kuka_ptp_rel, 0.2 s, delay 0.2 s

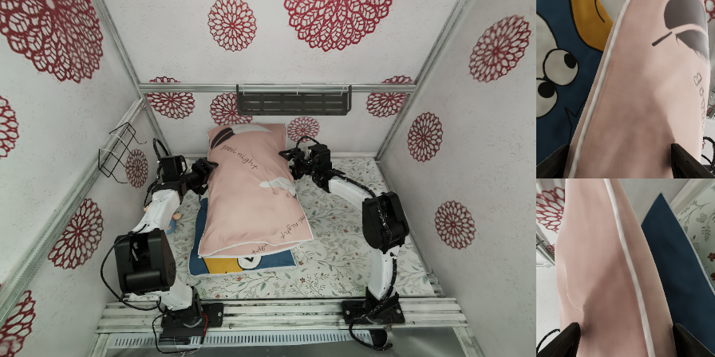R joints 20 118 89 9 -28 77, 527 -25 216, 62 73 -29, -14 -27 -95, 75. L joints 8 91 69 -15 36 -56, 448 267 226, 72 -50 -48, 29 -42 86, 82. Camera -135 61 882, 65 -2 -76, -2 -100 1

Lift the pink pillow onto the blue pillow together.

R: PTP_REL {A1 2.49, A2 2.61, A3 2.52, A4 -0.14, A5 1.72, A6 0.63}
R: GRIP(74.0)
L: PTP_REL {A1 3.84, A2 0.20, A3 -0.77, A4 -1.48, A5 2.08, A6 2.45}
L: GRIP(79.9)
